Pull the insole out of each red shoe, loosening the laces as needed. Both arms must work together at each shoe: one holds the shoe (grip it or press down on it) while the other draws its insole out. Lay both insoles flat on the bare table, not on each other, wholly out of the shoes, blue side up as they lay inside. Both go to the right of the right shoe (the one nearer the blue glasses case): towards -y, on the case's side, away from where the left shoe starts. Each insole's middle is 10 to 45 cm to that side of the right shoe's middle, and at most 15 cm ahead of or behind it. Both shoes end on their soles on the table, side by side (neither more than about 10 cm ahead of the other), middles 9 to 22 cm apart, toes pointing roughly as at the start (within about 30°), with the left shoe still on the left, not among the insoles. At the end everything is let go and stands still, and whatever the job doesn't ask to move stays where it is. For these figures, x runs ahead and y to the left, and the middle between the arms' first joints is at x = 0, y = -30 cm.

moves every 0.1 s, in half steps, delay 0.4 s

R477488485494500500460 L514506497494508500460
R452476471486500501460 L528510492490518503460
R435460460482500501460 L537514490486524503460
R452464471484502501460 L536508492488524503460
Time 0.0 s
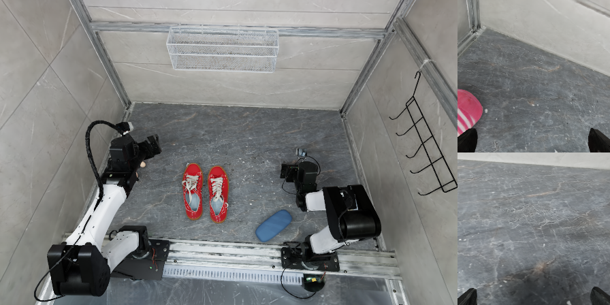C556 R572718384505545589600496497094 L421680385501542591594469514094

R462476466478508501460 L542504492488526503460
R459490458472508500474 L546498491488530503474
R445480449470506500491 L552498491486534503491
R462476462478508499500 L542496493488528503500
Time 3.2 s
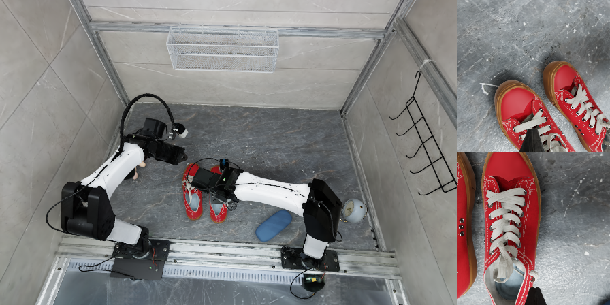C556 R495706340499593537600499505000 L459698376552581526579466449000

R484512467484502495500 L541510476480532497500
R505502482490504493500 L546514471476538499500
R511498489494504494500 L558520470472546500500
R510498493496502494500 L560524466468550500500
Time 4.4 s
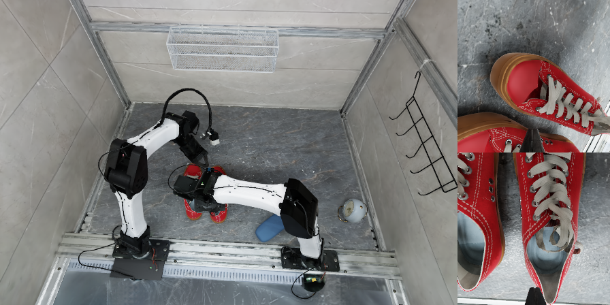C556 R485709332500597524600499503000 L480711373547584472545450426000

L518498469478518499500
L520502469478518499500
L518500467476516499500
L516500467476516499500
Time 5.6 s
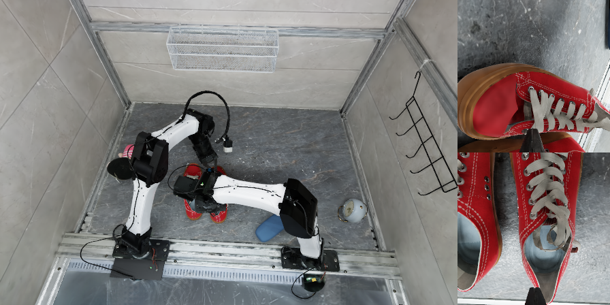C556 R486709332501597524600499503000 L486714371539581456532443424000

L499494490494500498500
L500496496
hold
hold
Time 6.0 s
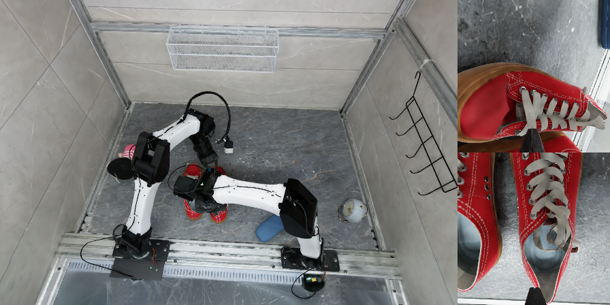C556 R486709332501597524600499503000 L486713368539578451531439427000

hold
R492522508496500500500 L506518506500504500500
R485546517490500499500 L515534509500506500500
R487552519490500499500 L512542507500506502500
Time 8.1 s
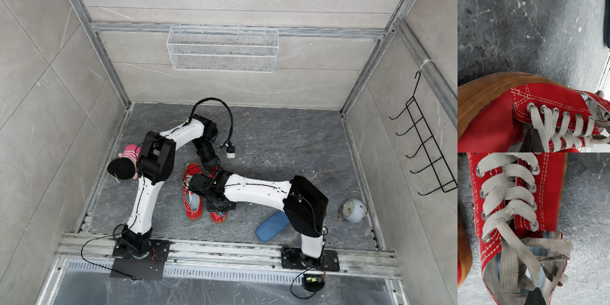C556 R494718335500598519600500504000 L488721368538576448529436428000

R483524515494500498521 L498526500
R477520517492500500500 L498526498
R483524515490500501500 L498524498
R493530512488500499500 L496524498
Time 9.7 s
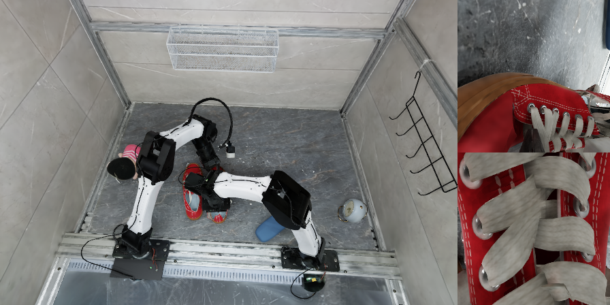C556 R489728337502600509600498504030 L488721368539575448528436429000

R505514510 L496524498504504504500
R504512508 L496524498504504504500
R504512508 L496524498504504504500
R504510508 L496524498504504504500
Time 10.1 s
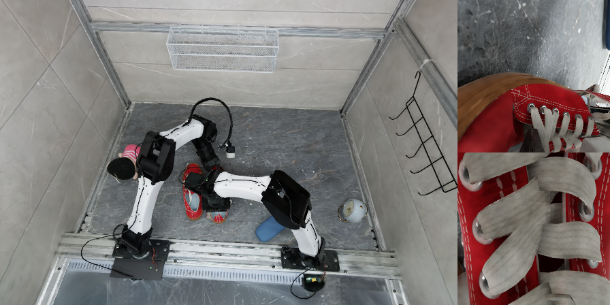C556 R489729337501600508600499504030 L488721368540575448528436429000

R506518508502502500513 L496524498504504504500
R506524508502502500513 L496524498504504504500
R504530508502502500508 L496524498504504504500
R498530508 L496524498504504504500
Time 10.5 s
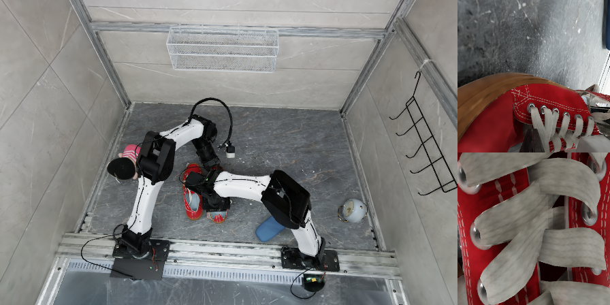C556 R489729337501600508600499504030 L488721368540575448528436429000

R498536508 L496524498504504504500
R500542508 L496522498504504504500
R500544508 L496522498504504504500
R500546508 L496522498504504506500
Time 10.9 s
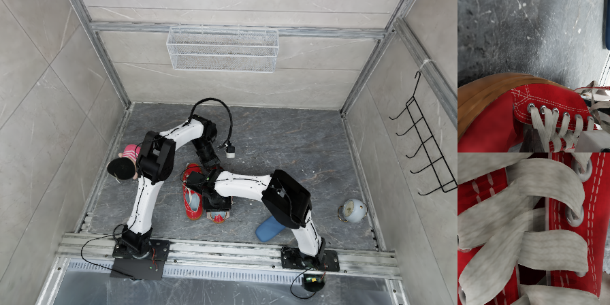C556 R490729337502600507600498504040 L488721368540575448528436429000

R500546508 L496524498504504506500
R500546508 L496522498504504504500
R500546508 L496522498504504504500
R500546508 L496522498504504506500
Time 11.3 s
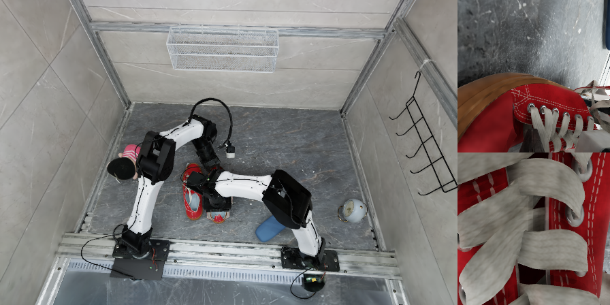C556 R490729337501600507600499504040 L488721368540575448528436429000

R500546508 L496522498504504506500
R500546508 L496522498504504504500
R500546508 L496522498504504504500
R500546508 L496522498504504506500
R500546508 L496522498504504506500
R500546508502502500460 L496522498504504506500
R500544508502502500460 L496522498504504504500
R500540508502502498465 L496522498504504506500
R502540508502502498465 L496522498504504506500
R502540508502502498465 L496522498504504506500
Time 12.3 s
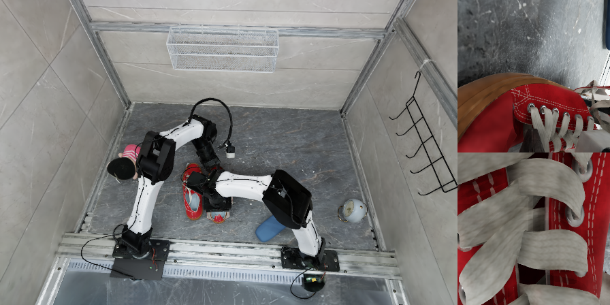C556 R490730337500600507600499504035 L488721368540575448528436429000

R502540508 L496522498504504506500
R502540508 L496522498504504506500
R502540508 L496522498504504506500
R502540508 L496522498504504506500
R502540508 L496522498504504506500
R502540506 L496522498504504506500
R502540506 L496522498504504506500
R502540508 L496522498504504506500
R500518508 L496522498504504506500
R497496510500502498490 L496522498504504506500
R497476512498502498490 L496522498504504506500
R495456514494502498490 L496524498504504506500
R495436516492500500490 L496524498504504506500
R493420518490500503490 L496524498504504506500
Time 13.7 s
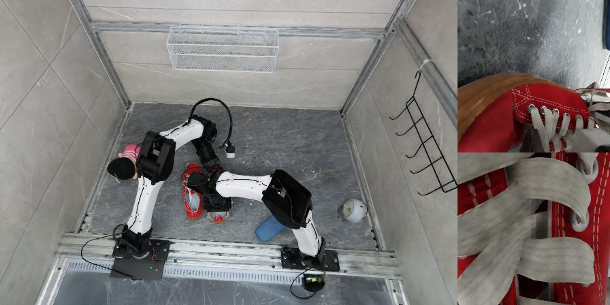C556 R490730337501600506600499504035 L488721368540575448528435429000

R495408510490500503490 L496524498504504506500
R496406500488500503490 L496526498504504506500
R499408480488500503490 L496524498504504506500
R502408460488498501490 L496526498504504506500
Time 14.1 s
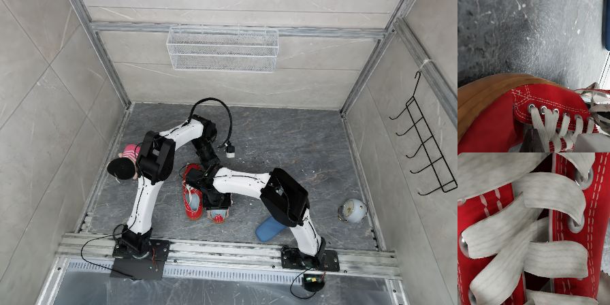C556 R490725338503600500600497504035 L488721368540575448528435429000

R507400442496496500490 L496526498504504506500
R506386434504498502490 L496526498504504506500
R508374433518498503490 L496524498504504506500
R511358441528500506490 L496526498504504506500
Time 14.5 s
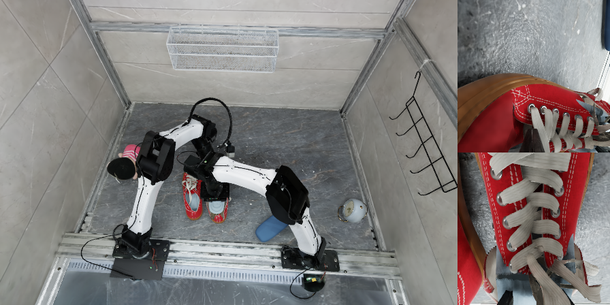C556 R489715339502600496600498502035 L488721368540575448528435429000

R514356465541502508490 L496524498504504506500
R515362483549504509490 L496524498504504506500
R518372495555504507490 L496524498504504506500
R518376501556504507490 L496526498504504506500
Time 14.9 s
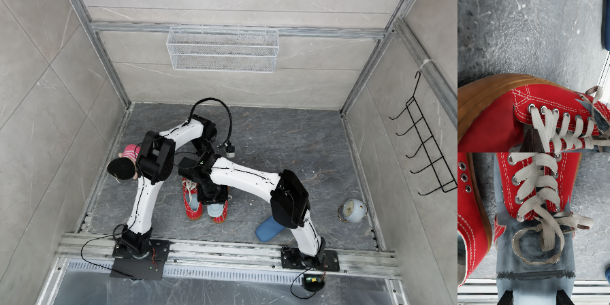C556 R488704332504600501600496505035 L489721368541575448528435429000

R524378507560504504500 L496524498504504506500
R529378510560506504500 L496526498504504506500
R533402510546506503500 L496524498504504506500
R500500500500500500500 L496524498504504506500
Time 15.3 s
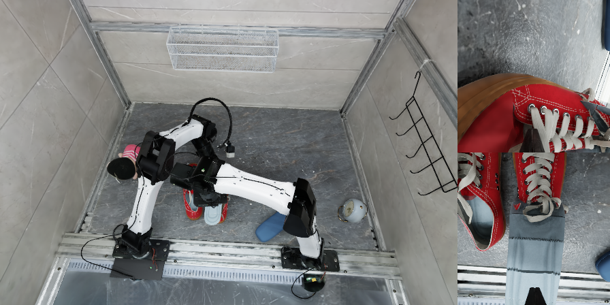C556 R486689330500597524600498506000 L489721368541575448528435429000

R500500500500500500500 L496524498504504506500
R500502496 L496524498504504506500
R502492492 L496524498504504506500
R506484492 L496524498504504506500
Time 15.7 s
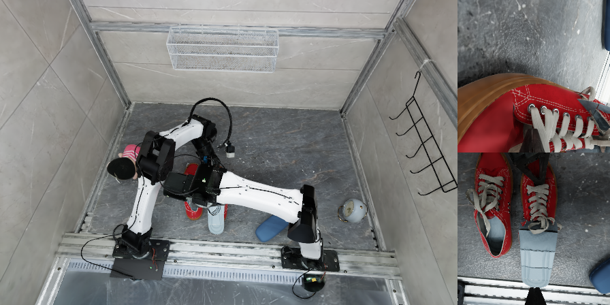C556 R486680330499591542600498506000 L489721368541575448528435429000

R508482492 L496524498504504506500
R508484492 L496526498504504506500
R508482492 L496524498504504506500
R508484492 L496524498504504506500
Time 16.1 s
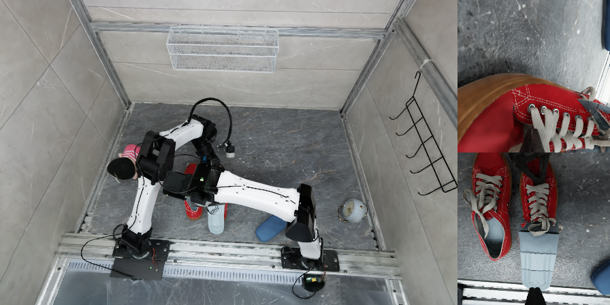C556 R485683331501591540600497506000 L489721368541575448528435429000

R508484494 L496524498504504506500
R508484498 L496524498504504506500
R508484502 L496524498504504506500
R506484502 L496524498504504506500
R504488502 L496524498504504506500
R502492502 L496524498504504506500
L496526498504504506500
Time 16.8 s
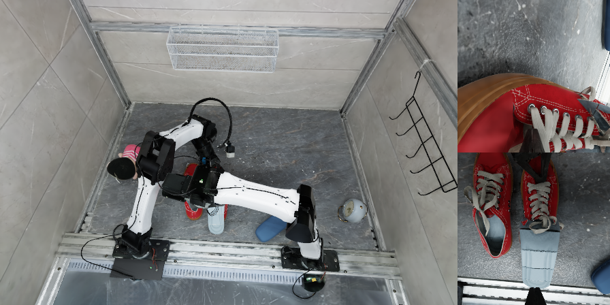C556 R485682330500591541600497507000 L489721368541575448528435429000

L496524498504504506500
L496524498504504506500
L496524498504504506500
R502530496504502498540 L496524498504504506500
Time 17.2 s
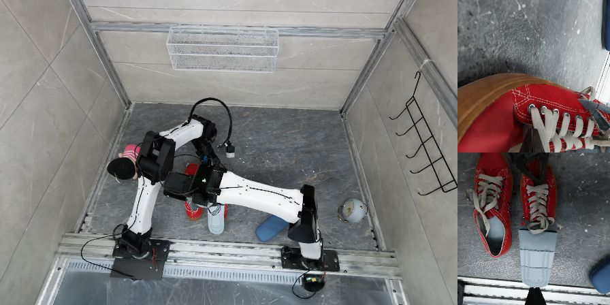C556 R486680330500591541600498507000 L489721368541575448528435429000

R504560492508502496540 L496524498504504506500
R503564490508502494540 L496524498504504506500
R495572490510502497537 L496524498504504506500
R490574495514502501530 L496524498504504506500
R494566496512502499512 L496524498504504506500
R494566496512502501500 L496524498504504506500
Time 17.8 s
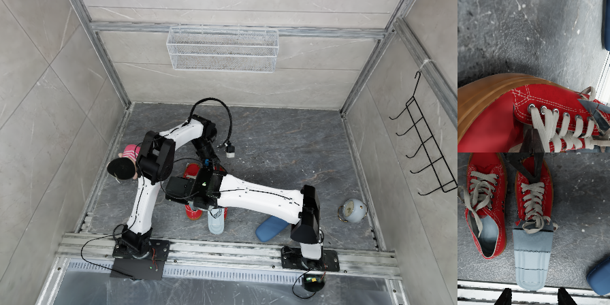C556 R489687329504590543599492507046 L489721368541575448528435429000

R490562503512504503500 L496524498504504506500
R496562502510504501500 L496524498504504506500
R494554508508502502500 L496526498504504506500
R493550512504502502500 L496524498504504506500
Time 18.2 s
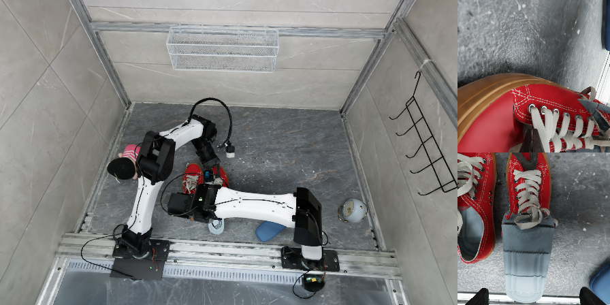C556 R489696327506588547599490506075 L489721368541575448528435429000

R497548514 L496524498504504506500
R499544514 L496524498504504506500
R501542514 L496524498504504506500
R503540516 L496524498504504506500
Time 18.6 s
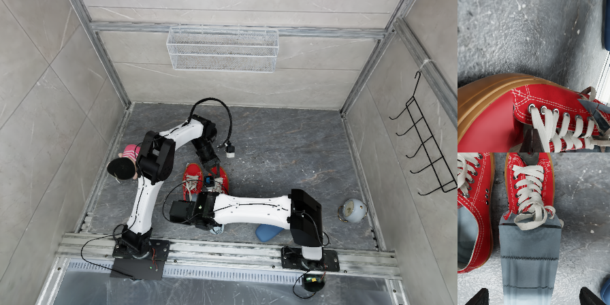C556 R489703328506586551599490505075 L489721368541575448528435429000

R505540516 L496524498504504506500
R505542514 L496524498504504506500
R507542514500500494500 L496524498504504506500
R507542512500500494500 L496524498504504506500
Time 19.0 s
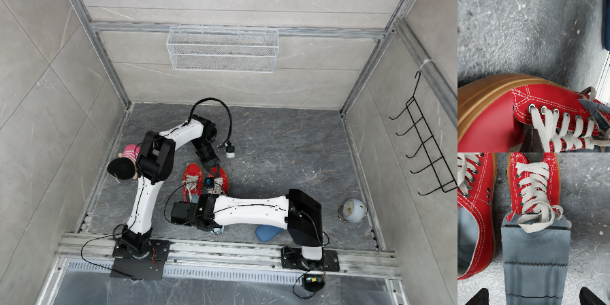C556 R488706329504586551600492504075 L489721368541575448528435429000

R507538510500500492500 L496524498504504506500
R506532508500498492500 L496524498504504506500
R506530508500498492460 L496524498504504506500
R508530508500500492460 L496524498504504506500
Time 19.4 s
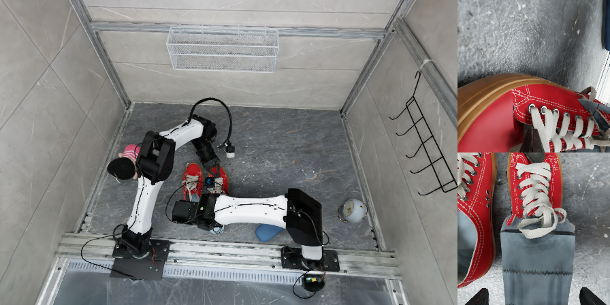C556 R488708330504586551600493504075 L489721368541575448528435429000

R508530508500500492460 L496524498504504506500
R508528506500500492464 L496524498504504506500
R504520502500500494472 L496524498504504506500
R500512500500500498494 L496524498504504506500
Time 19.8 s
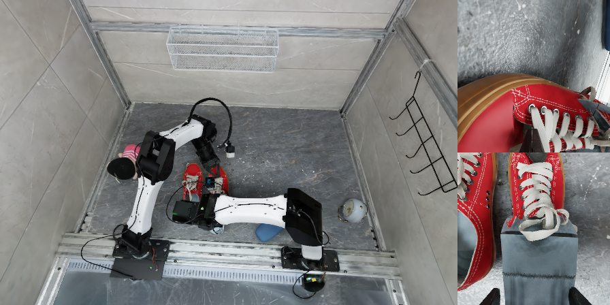C556 R488709330503586551600494505036 L489721368541575448528435429000

R500504498 L496524498504504506500
L496524498504504506500
L496524498504504506500
L496524498504504506500
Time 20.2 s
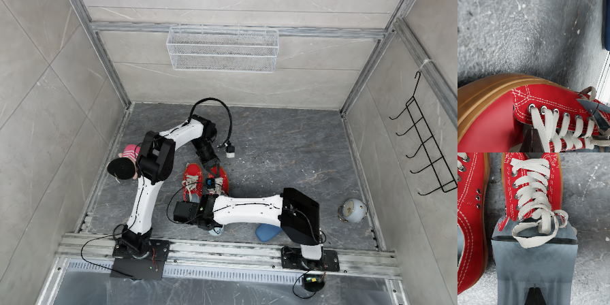C556 R489712331506585552599490504000 L489721368541575448528435429000

L496524498504504506500
L496524498504504506500
L496524498504504506500
L496524498504504506500
L496524498504504506500
L496524498504504506500
L496524498504504506500
R500500498498500500540 L496524498504504506500
R500500500498500498540 L496524498504504506500
R502500500498500498540 L496524498504504506500
R502500498496500498537 L496524498504504506500
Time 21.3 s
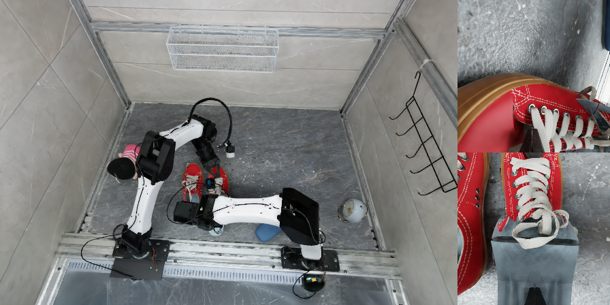C556 R489712331506585552599490504000 L489721368541575448528435429000

R502506500496500498530 L496524498504504506500
R500510500498500498512 L496524498504504506500
R500508502 L496524498504504506500
R500512504 L496524498504504506500
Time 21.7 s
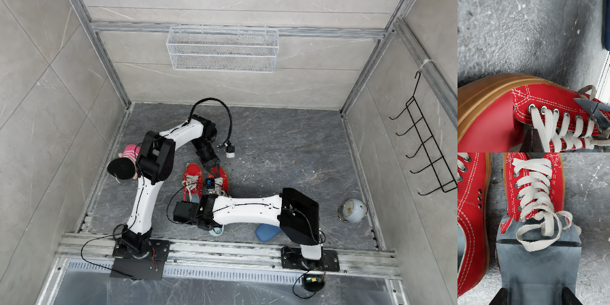C556 R488712331506586552599491504063 L489721368541575448528435429000

R500514504 L496524498504504506500
R500516506498500500500 L496524498504504506500
R498512506 L496524498504504506500
R496506506 L496524498504504506500
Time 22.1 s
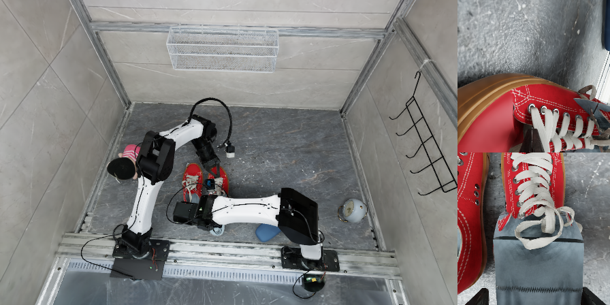C556 R489714331507586551599490504075 L489721368541575448528435429000

R496502504 L496524498504504506500
R496502502 L496524498504504506500
R498502502 L496524498504504506500
R498502502 L496524498504504506500
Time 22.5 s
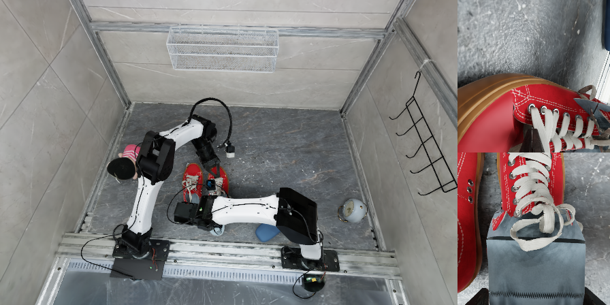C556 R489715331507586550599489504075 L489721368541575448528435429000

L496524498504504506500
L496524498504504506500
L496524498504504506500
L496524498504504506500
